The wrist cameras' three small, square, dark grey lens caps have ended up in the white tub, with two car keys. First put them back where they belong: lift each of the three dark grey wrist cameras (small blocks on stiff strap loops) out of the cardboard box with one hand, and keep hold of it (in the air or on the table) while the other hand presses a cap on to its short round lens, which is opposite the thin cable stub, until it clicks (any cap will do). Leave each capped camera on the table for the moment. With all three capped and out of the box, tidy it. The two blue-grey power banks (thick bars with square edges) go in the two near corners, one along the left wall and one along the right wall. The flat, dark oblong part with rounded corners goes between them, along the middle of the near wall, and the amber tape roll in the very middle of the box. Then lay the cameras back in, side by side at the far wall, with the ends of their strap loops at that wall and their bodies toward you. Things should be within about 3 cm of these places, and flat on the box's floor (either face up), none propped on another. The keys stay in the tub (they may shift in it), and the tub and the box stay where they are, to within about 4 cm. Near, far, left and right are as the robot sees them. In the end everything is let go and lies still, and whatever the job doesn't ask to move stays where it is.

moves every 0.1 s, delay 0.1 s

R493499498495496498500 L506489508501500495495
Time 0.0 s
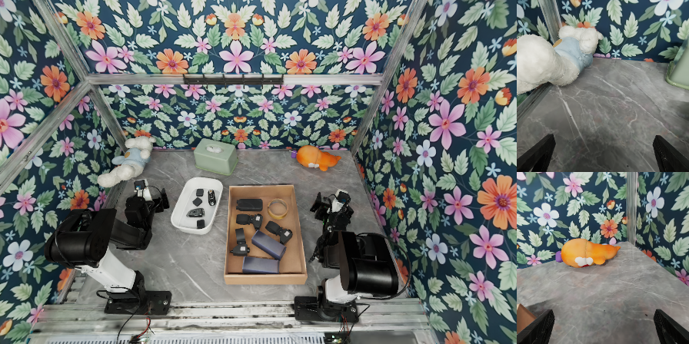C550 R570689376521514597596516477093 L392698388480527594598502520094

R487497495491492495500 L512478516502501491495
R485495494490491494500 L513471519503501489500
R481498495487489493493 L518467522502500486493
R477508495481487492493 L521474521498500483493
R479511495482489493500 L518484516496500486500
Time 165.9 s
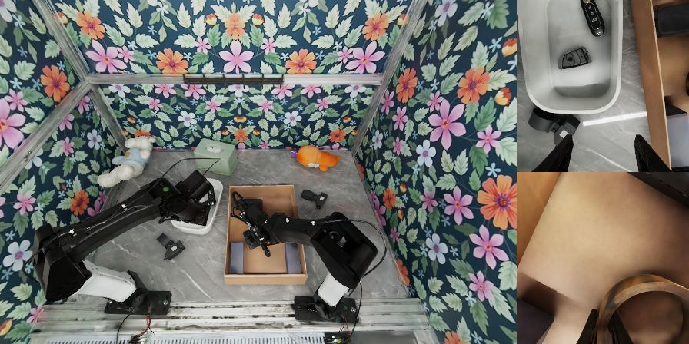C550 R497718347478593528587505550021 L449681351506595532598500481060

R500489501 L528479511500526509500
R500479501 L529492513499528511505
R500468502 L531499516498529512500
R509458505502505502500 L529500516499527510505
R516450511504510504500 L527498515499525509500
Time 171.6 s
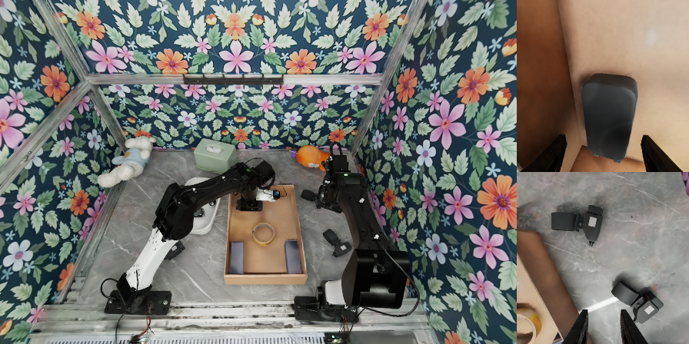C550 R563682363511594531593502462030 L492710384501597525500525403072

L497516501
L496517501
L497514501
L496512501
L495509500
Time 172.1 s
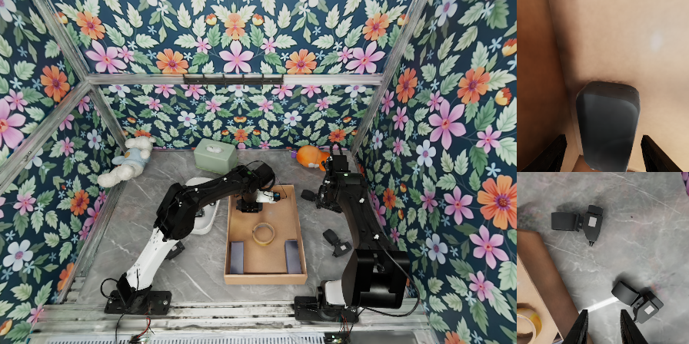C550 R563682363511594531593502462030 L493714384501597525500525403072

L495508499
L495507499
L495507499
L495506499
L496504500
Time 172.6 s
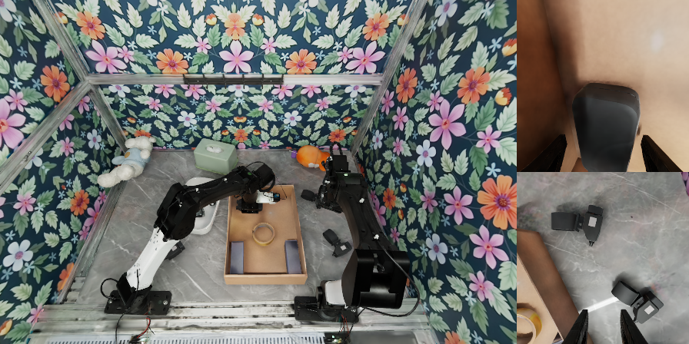C550 R563682363511594531593502462030 L493715384501597525500525403072

L497502501
L498501502
L499500501
hold
hold
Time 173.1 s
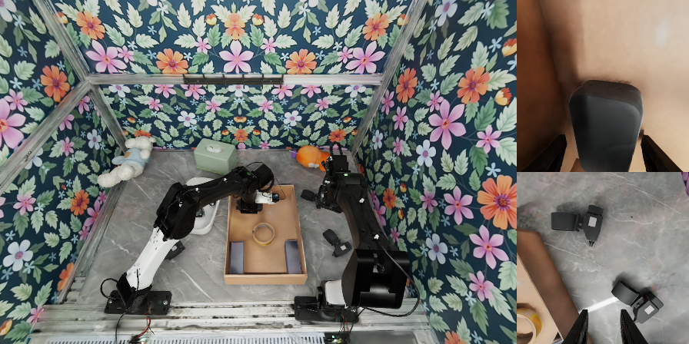C550 R563682363511594531593502462030 L492716384500597524500524403072

hold
L500500499500500500460
L500500499500500500460
L500500499500500500460
L500500500500500500460
L501500500500500500460
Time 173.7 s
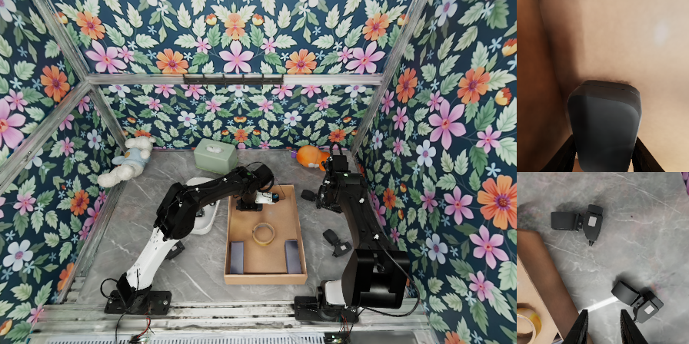C550 R563682363511595531593502462030 L492716384500597524500524403052

L500500500500500500460
L500492499
L500485498
L500467495
L500450493
L502453495
L502464497
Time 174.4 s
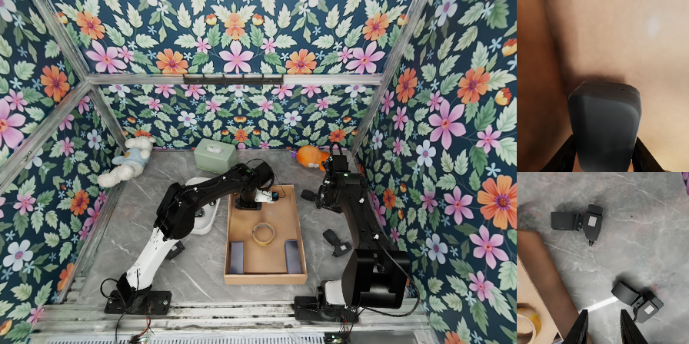C550 R563682363511595531593502462030 L491711383499597523500523403052

L499478495
L500479496
L503479499503500497490
L504479500503500497490
L505479500503500497490
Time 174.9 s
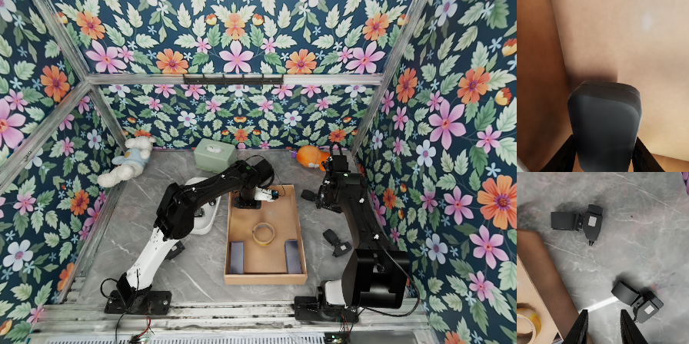C550 R563682363511595531593502462030 L490709383497598521500521402052

L505480500503500497490
L504483501503500497490
L502490501
L500498501
L499504501
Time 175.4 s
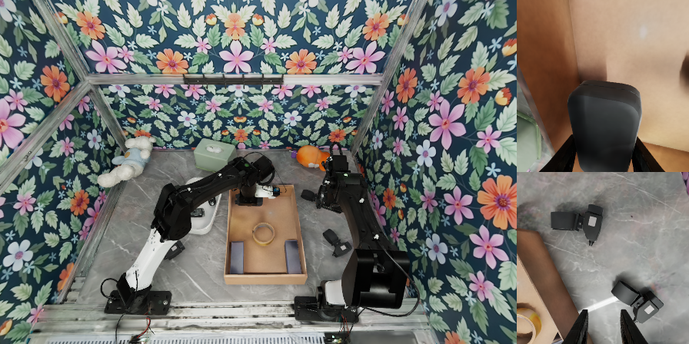C550 R563682363511595531593502462030 L491703382501597524500524403052

L499505501
L499505501
L499505501
L500505501
L500505501
L500505501
L500505501
L500504500
L501490496
R500500500500501500500 L502476491498500501490
L502471490
L504481475494500501490
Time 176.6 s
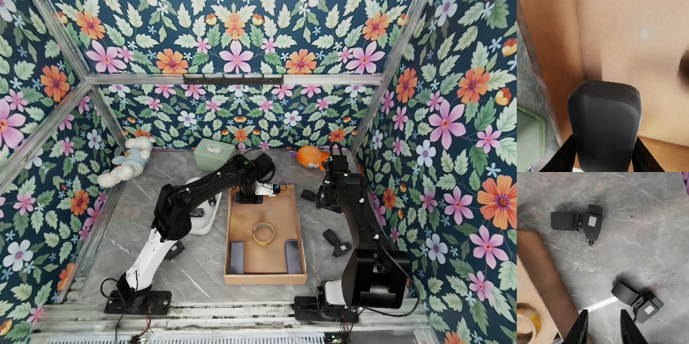C550 R563682363511595531593502462030 L492697383502597526501526403051

L502497459489500504490
L503505448486499505490
L503503458488499503490
R501500500500502500500 L504502458489499502490
L504501457489498501490
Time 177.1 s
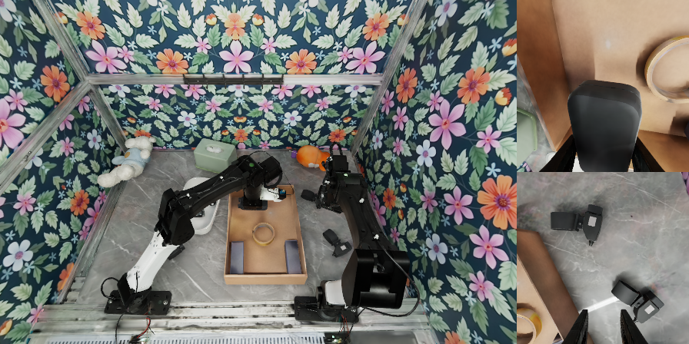C550 R563682363511595531592502462030 L496694371500598519500519402051

L505500451488498501490
L503498458489499501490
L504493455489499500490
L504491454489498500490
L504491449488498500490
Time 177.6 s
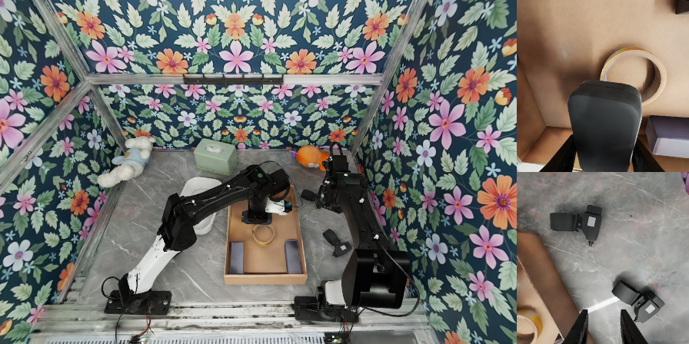C550 R563682363511595531592502461030 L500696357498600508500508400051

L502491458490498500490
R500500500500501500500 L502490455489498500490
L502489454488498500490
L502489449487498500490
L500489457489498500490
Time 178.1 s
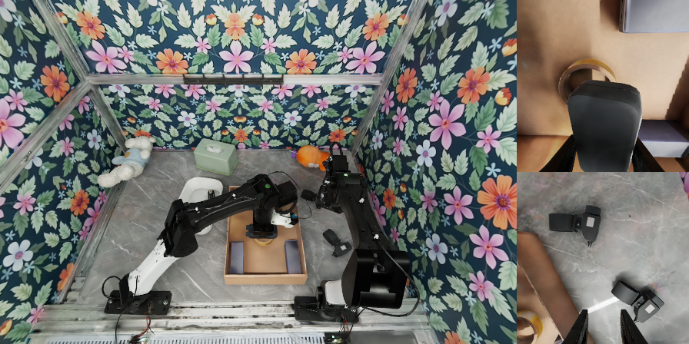C550 R564682363512594531592502460030 L504697343498600499502499400051

L501490455489499500490
R500500500500501500500 L501491453488498500490
L502493449487498501490
L500492457489498501490
L499505467491498501490
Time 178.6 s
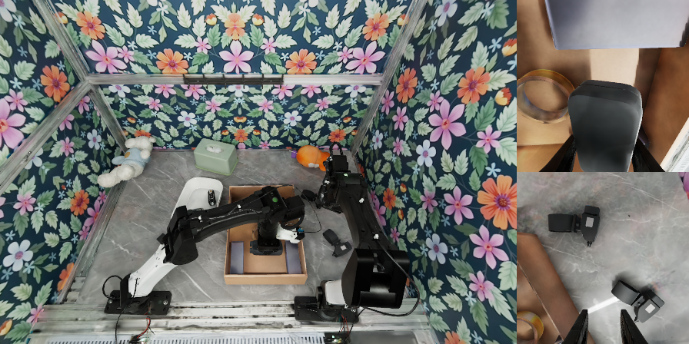C550 R564682363512594531591502459030 L508697328498599489502489401051

L496518477492498501490
R499499500500501500500 L495525483493498500490
L500517487495499498490
L504509490497499495490
L506503492498500494490
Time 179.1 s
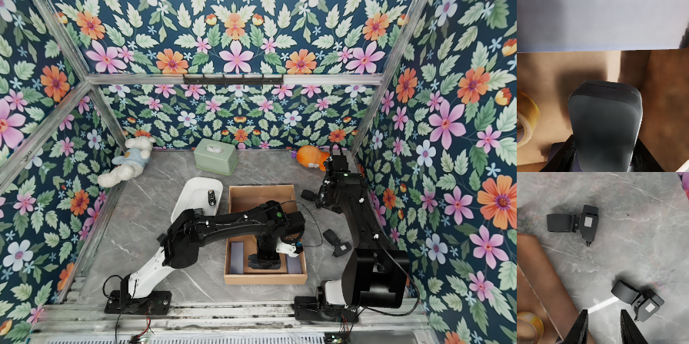C550 R564682362512595530591502458030 L507708322494598483505483401051

L502504490497500496490
L501503490497500497490
L500501490497500497490
L500500490497501498490
L499499490497501498490
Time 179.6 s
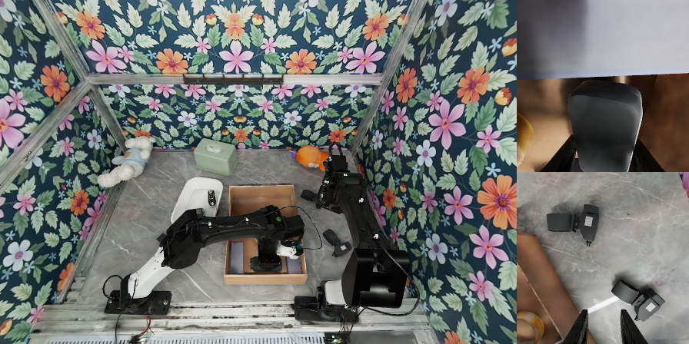C550 R564682362512595530591502458030 L508713322496599484505484401051

L499499490497501498490
L497501490496500499490
L496500490496500500490
L496500490496501500490
L495499490496501501490
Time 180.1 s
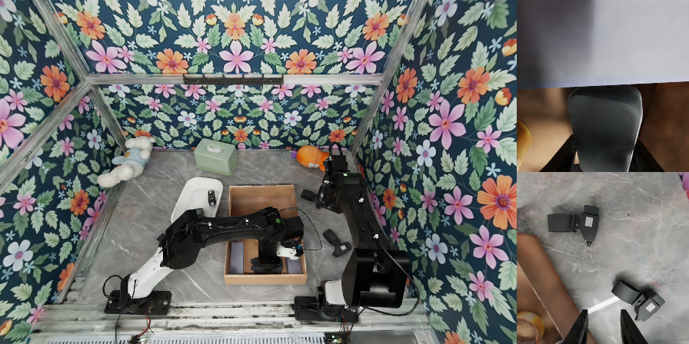C550 R564682362512595530591502458030 L508714321498599484505485401051

L495499490496501501490
L495499490496501501490
L495499490496501501490
L495499490496501501490
L497499491496501501490
L497499491496501501490
L497499492497501501490
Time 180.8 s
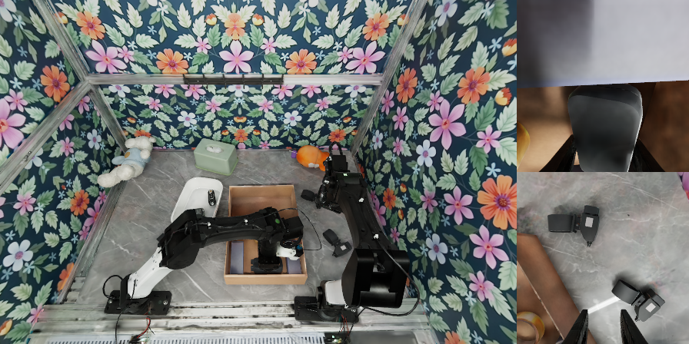C550 R564682363512595530591502458030 L508714320499599483504483402051

L497499497
L497499500
L498499500
L498499501
L498499501
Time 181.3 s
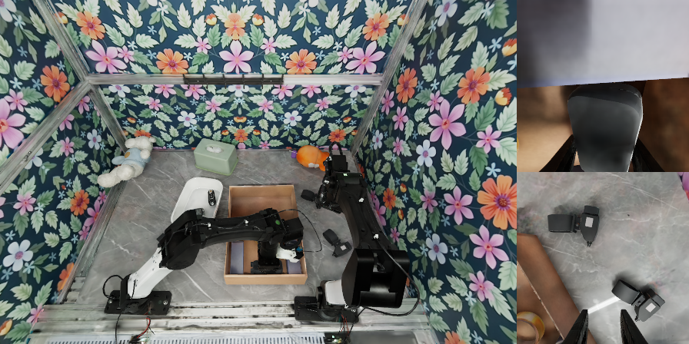C550 R564682363512595530591502458030 L508714319498598481504481402051

L499499503
L500500504
L500500504
L500500504
L500500503
R500502503500496500500 L500500503501500500514
R500504507500492500500 L500500503501499500512
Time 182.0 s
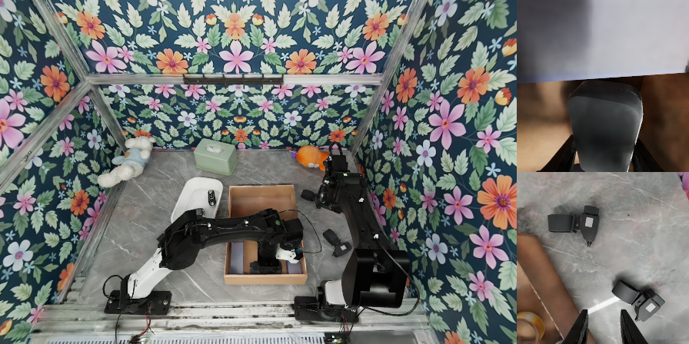C550 R564682363512595530591502458030 L508714318497598480504480402052

R499505510500488500500 L500496504501499500511
R499506512501485500500 L501492503
R498505514501484501506 L501481503
R499504514502483501506 L502470504
R499505514502484501505 L496463512503493497500
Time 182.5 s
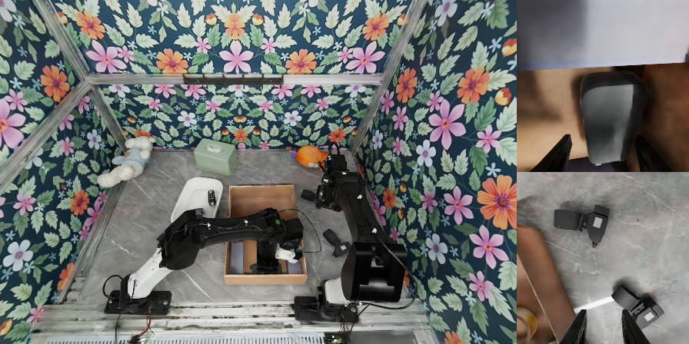C550 R563684365509595530596500471034 L507712318496598480504480402062

R499504514502484501500 L488461519505485496500
R499502512502487501500 L486471518505485497500
R500503512502487502500 L483473522506480497500
R500502512503486502500 L482478523506478498500
R500501510503489502500 L486486519505481499500
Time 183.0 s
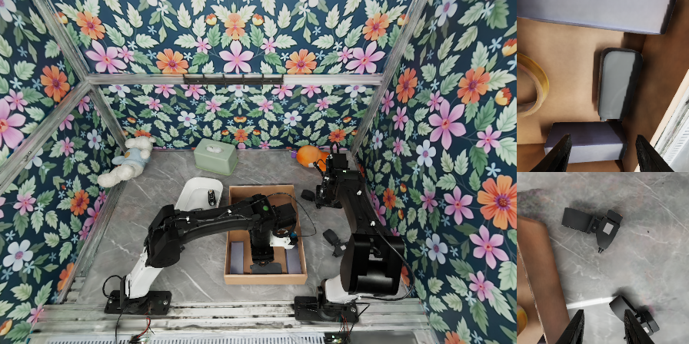C550 R563687368505595530599500486037 L502698323502599485516485402062

R499502511503488502500 L486484522506479497500
R498503513502486502500 L483483523506476497500
R499504515502485502506 L477483525507473498500
R499504515502484502506 L477482527508470497500
R499504514503483502505 L476485526508470497500
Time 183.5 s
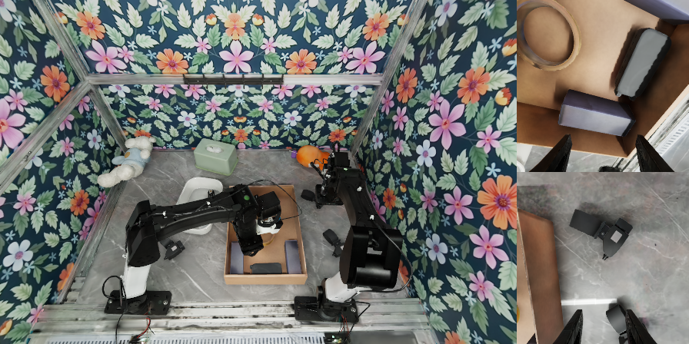C550 R562688371500595530600500498040 L493692328505599490537489408062

R498503514503483502500 L475489525507469497500
R498504514503483502500 L475491525507469497500
R498504514503482502500 L476492526507469497500
R498504514502482502500 L476493524508469497500
R498504514502483502500 L475494523508469497500
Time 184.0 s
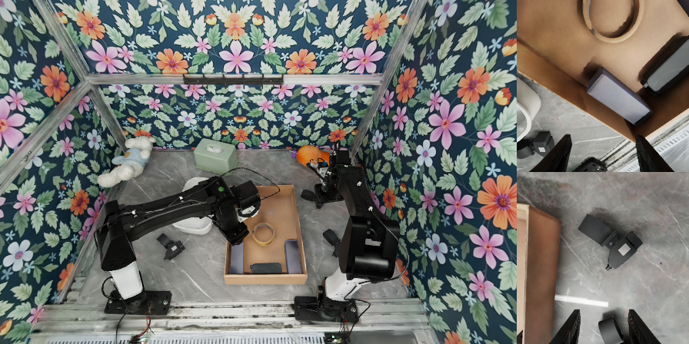C550 R562691376494595530598500519045 L479686335508600500568495427062

R498504513502483502506 L473496521507469498500
R498505511502483503506 L473497522507469498500
R498505511502483503505 L473499521507468498500
R498505512502482503500 L472501519508469498500
R497505511502482503500 L472502518508469498500
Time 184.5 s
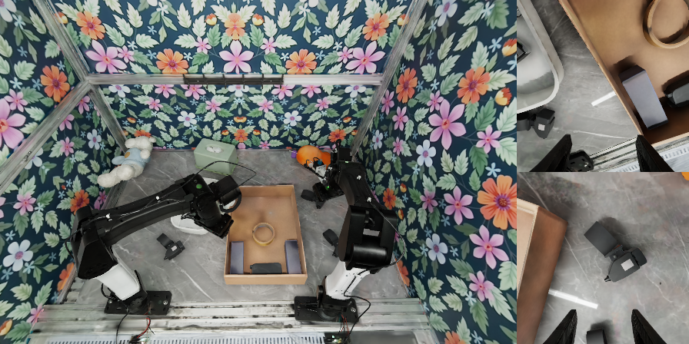C550 R562693380489595528594500535051 L467684339507599508587498451062

R497505511502482503500 L472502518508469498500
R497505509501483503500 L472503518508468498500
R497506509501483503500 L471504517508468498500
R497506508500483503500 L471505515508468498500
R497507506500483503500 L471506514508469498500
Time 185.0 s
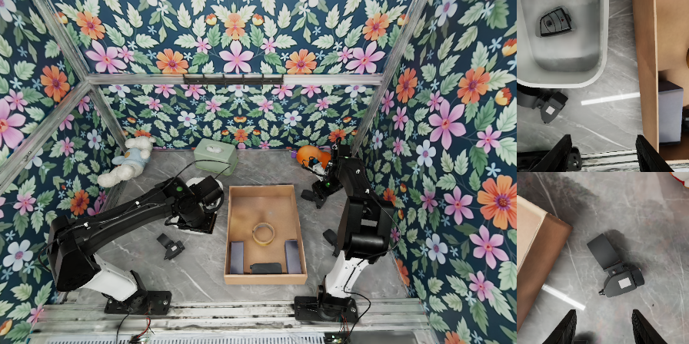C550 R561695386484595527584499554052 L452685341502599515599500488062

R497507506500483504505 L471507513509469499500
R497507505499483504505 L470509512508469499500
R497507505499483504500 L470510511509468499500
R497507505499483504500 L469510511509468499500
R497507504499483504500 L469511510509468500500
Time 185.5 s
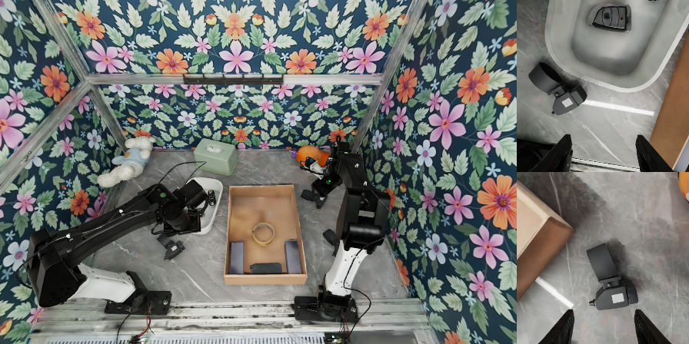C550 R561697390479595524573499569056 L439688340496598521597500522062

R497508503499483504500 L469511510508468500500
R497509503498483504500 L469513508508468501500
R496509502498483505500 L469515506508469502500
R496510501498483505500 L469517504507470503500
R496511499498485505500 L471517504507471503500
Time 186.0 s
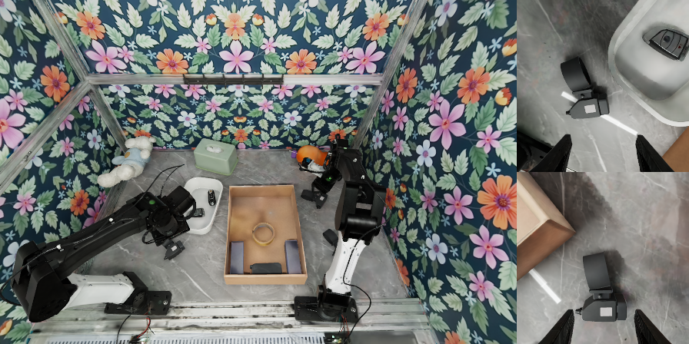C550 R561699395476595520558498581056 L426693339486597522584499555062

R497510496498488505500 L477513505506476503500
R497509496498490505500 L483513507506482502500
R497509495498492505500 L488512508506486502500
R497509495498493505500 L489513508505489502500
R497509494498494505500 L491511509505490502500
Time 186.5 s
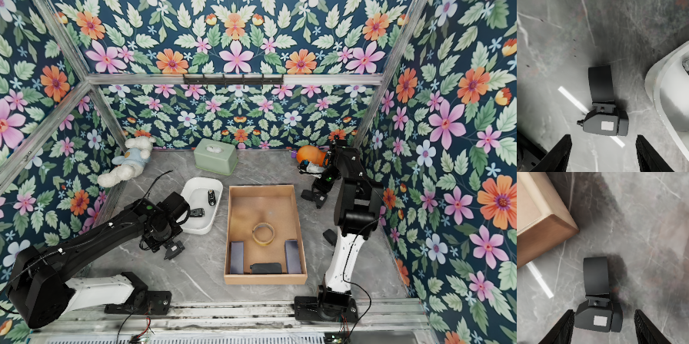C550 R560702396474595516547498588056 L419699337479596520570500572062

R497508495498495505500 L492510509505491502500
R497507495498496505500 L493509509504492502500
R497507495498496505500 L493509508504493502500
R497507495498496505500 L492509508504493502500
R497507496498497505500 L493508507503493503500
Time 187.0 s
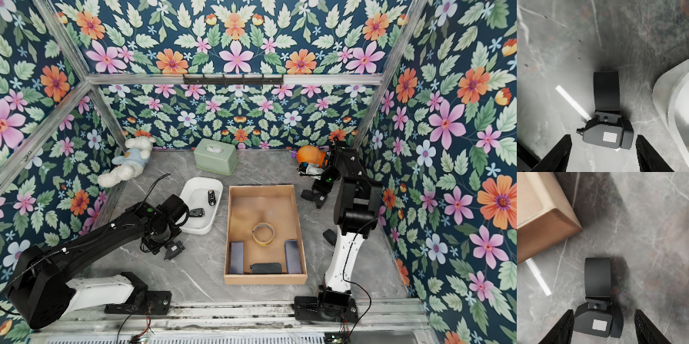C550 R560704396473595515543498590056 L417703337478595520565499576062

R497506496498498505500 L494505508503494502500
R497504496498498505500 L496503508503495502500
R497503496499498505500 L496503507503496502500
R497503496499499505500 L496503506502497503500
R497503495498499505500 L496503506502497503500
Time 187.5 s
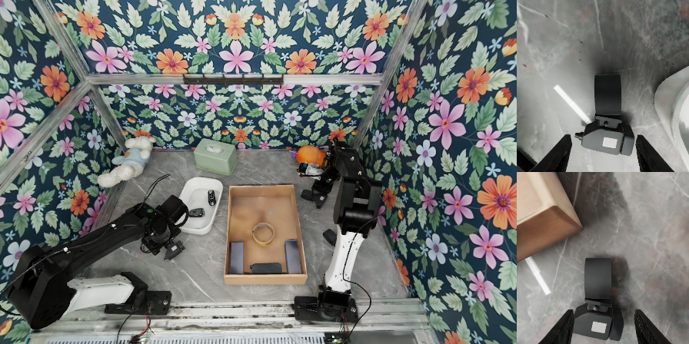C550 R560705396473595514542498591056 L416704338477595521563498578062

R498504495498499504500 L496502505502497502500
R499504495498500503500 L497501504
R499503496 L498500502
R499502496
R499502496
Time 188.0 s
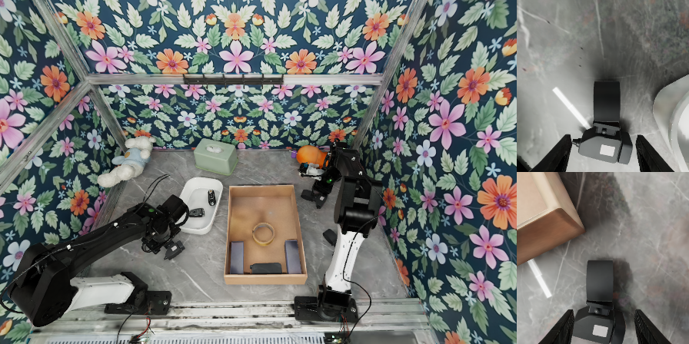C550 R559705396469594514541500591056 L415705339475594522561498579062

R500502497
R500501497
hold
hold
hold
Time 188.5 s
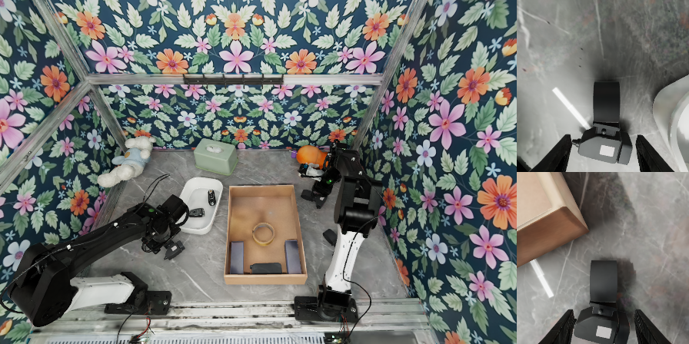C550 R559705395468594512541502591056 L415705339475594522561498580062

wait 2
R499509501501499499500 L500511502500499500500
R498517501503499499500 L500520504501498499500
R497519502503499498500 L501521505
R498516507504499498500 L502518507502499498500
R499511512506500498500 L503513510503499498500
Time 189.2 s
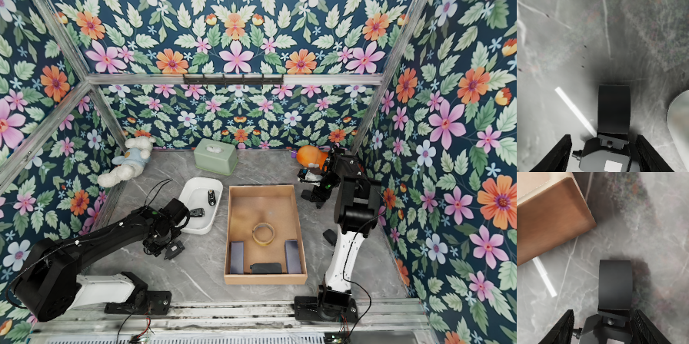C550 R559711392468594510541504591056 L414710339473594520559500580062

R499512511505500498500 L502513508503500498500
R498514508503500498500 L502512507
R497512508 L503510506
R497512508 L503509506
R496512507 L502508506
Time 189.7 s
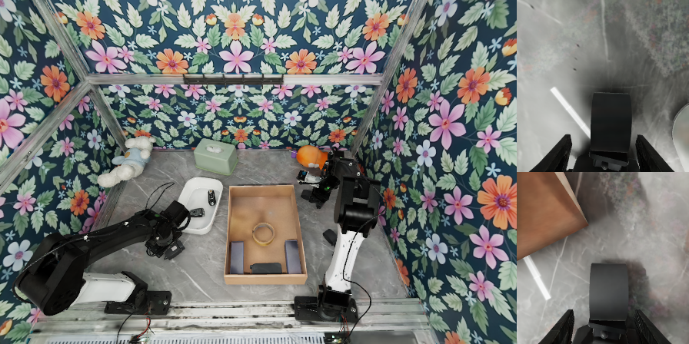C550 R559715394469594514541500591056 L413715340474594521558498582062

R495513506 L501508505
R495511505 L501506504
R496508505 L502504503
R497505505 L503502503
R497504505 L502501502
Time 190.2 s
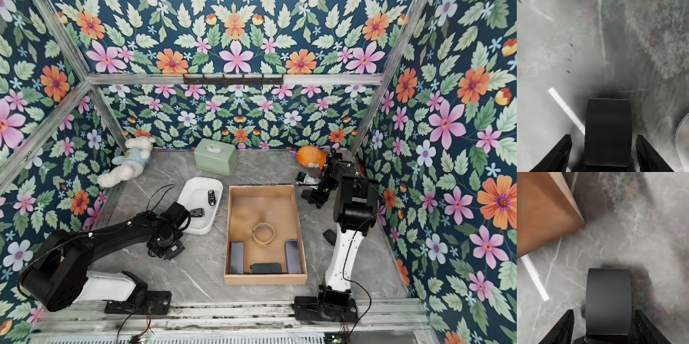C550 R559717395469594514541500591056 L413718341474594522558497582062

R497504504 L502500501
R497504504
R498503503
R499502502
hold
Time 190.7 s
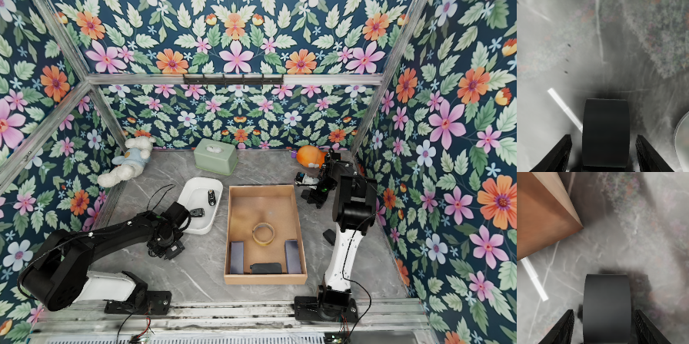C550 R558718395470594514541499591056 L413718341474594522558497581062

hold
hold
R500499500500500501460 L501500500500500500460
R500499500500500501460 L501500500500500500460
R500499500500499501462 L501500500500500500460
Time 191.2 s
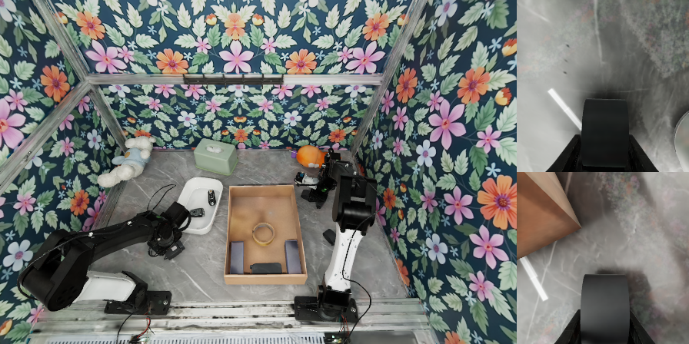C550 R558719396470594515541499591036 L413718341474594522559497581040

R500499500500499501467 L500500501500499499466
R500499500500500501467 L500500501500499499466
R500499500500500501467 L501500500500500500466
R501492500 L502493499
R502484499 L503485498
R505467498 L505468497
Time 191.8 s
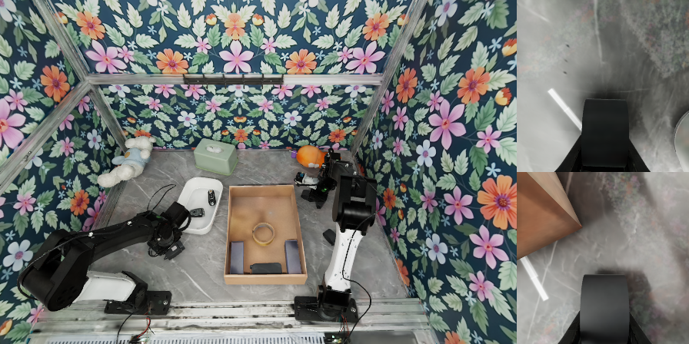C550 R558718395470594514541499591034 L413718341474594522559497581035

R507452497 L507452497
R505457498 L505460496
R504466497 L499478493
R502476496 L494495490496497502490
R501481498503499500490 L495498492497498502490
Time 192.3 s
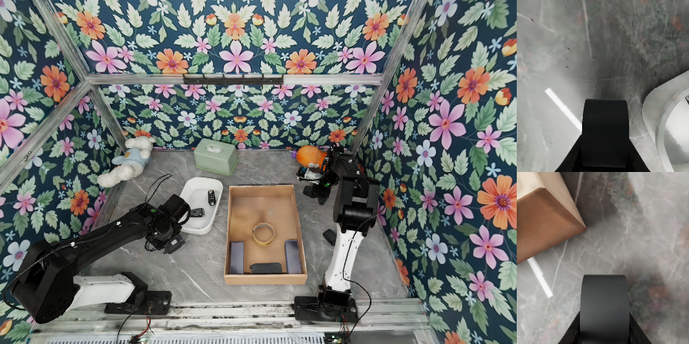C550 R559711395470595512541502591034 L416706342476594525560494580035

R502481500504499500490 L497498496
R502481502505499500490 L499497498
R502482503505500500490 L500497499
R502487503504500500490 L500497501
R501494502 L501497502
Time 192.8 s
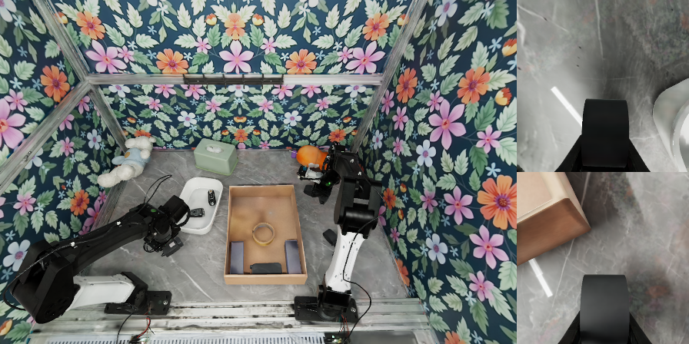C550 R559707394469594513540500591034 L415706340474594522559497581035

L501498502
R500502500 L501498502
R500502500
R500502500
R500502500
R500502500
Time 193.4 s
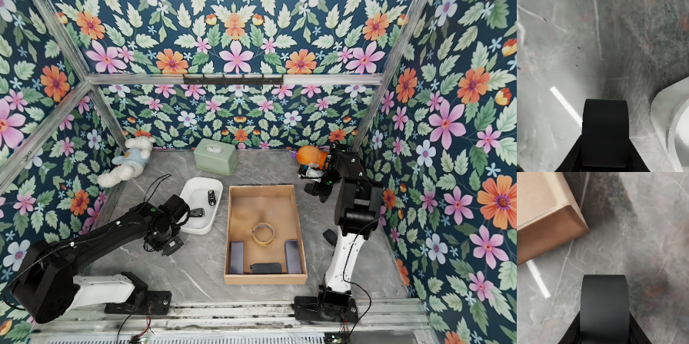C550 R559705395469594515540499592034 L415706340475594522559496581035

R500502500
R500502500
R500502500
R500502500
R500487500 L503497497500502500490
R500472500 L506493495500503500490
R500459500 L507491493499504501490
R491457495500506499490 L508488491499505501490
R482459487499513498490 L508487488498506502490
R483472485497513499490 L504491489498504502490
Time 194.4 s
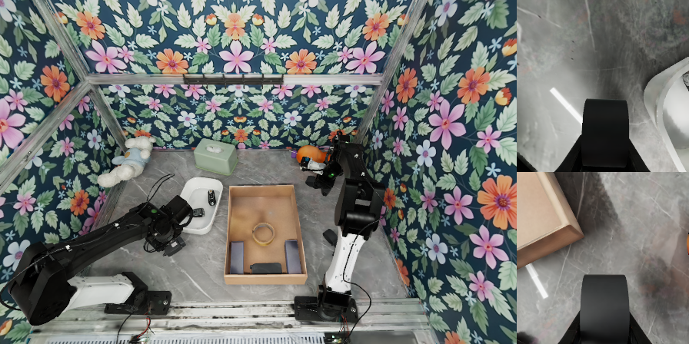C550 R559695397470594518543496590034 L419702339477594525564496577035

R476483485498516498490 L505490491498504503490
R474498485497521497490 L506490491497504503490
R471506485498526496490 L510487494497506503490
R470502491501528494490 L510487496497506503490
R472498497504530494490 L510489498496506504490
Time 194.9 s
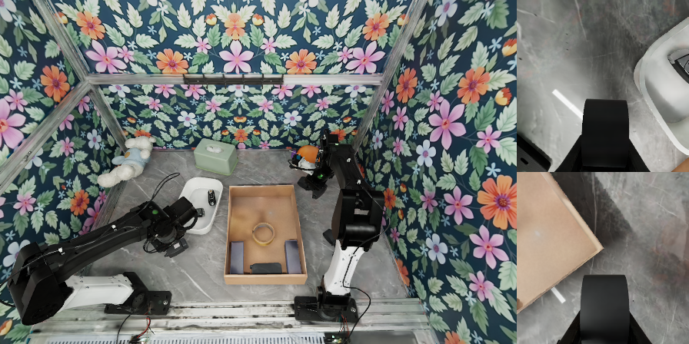C550 R548689389475595520559499581034 L424697337479594526570496571035

R475497499505532494490 L511489500496507505490
R476498498505533494490 L512490503496508505490
R476499497505533494490 L513490505496508504490
R476499497506533494490 L512491506496509505490
R477498497506533494490 L513492506496510505490
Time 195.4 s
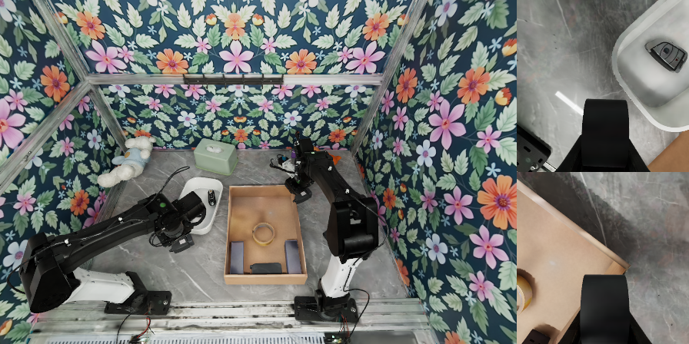C550 R534689385488596526580493559034 L431691339479594526576498565035

R478501497506534494490 L513493507496510505490
R479504496507534494490 L513494508496510505490
R486519498506528495490 L512495508497510504490
R493534501505523495490 L511496508497509504490
R501542503504517495490 L509497506497508504490
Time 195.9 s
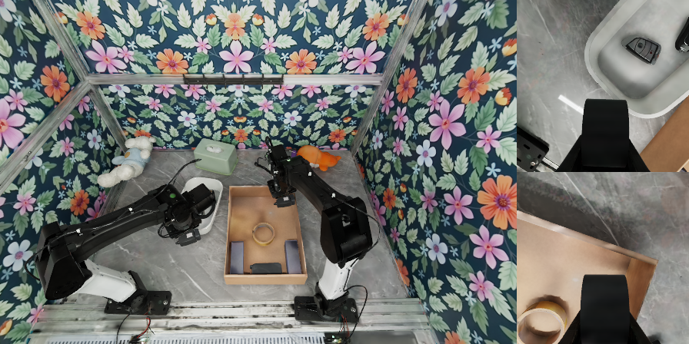C550 R522691381501595531594488532034 L437687343480594527582501557035

R503546507503512496490 L510497507497508504490
R501542509505508497490 L510498507497509504490
R501534511505505497490 L508499506497508504490
R501529511506503497490 L509499507497508504490
R502525512505502497490 L509499507497507504490
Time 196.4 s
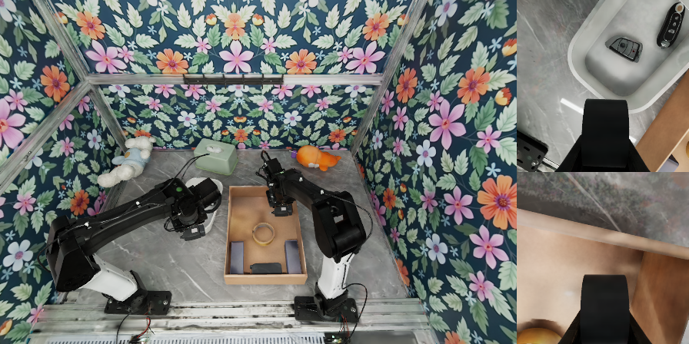C550 R523706380506595529597487522034 L442684346481594528587503550035

R503524510505502497490 L509499506497507504490
R504519508504502497490 L506501504497506504490
R505518507503502497490 L504501503497506504490
R506516507503502497490 L503501503497505504490
R506517506503502496490 L504501503497505503490
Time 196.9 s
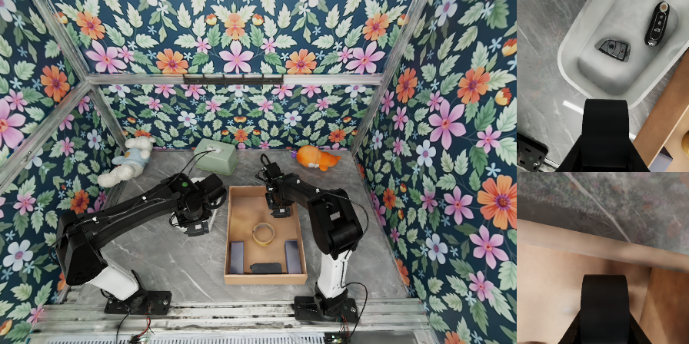C550 R522711382506595532597487521034 L445682349481594528589504545035

R507518504502502496490 L505502503497505503490
R507518504502502496490 L505502503497505503490
R508517505502502496490 L505503503497505503490
R508515504502502496490 L503503502497504503490
R508512503501502496490 L501504500498503503490
